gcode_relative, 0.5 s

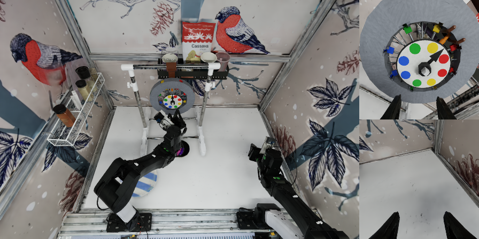R 316 -348 155, 89 -24 -39, -28 -96 -7, 58. L 440 99 287, 100 2 5, -2 -72 70, 43. Camera -93 87 894, 63 -2 -77, -1 -100 1

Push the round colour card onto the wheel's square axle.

T1 G91 G1 X0.0 Y0.0 Z0.0 A0.0 B0.0 C0.0 S59.6
T2 G91 G1 X-12.9 Y-0.3 Z-0.7 A-0.1 B0.0 C0.0 S43.6
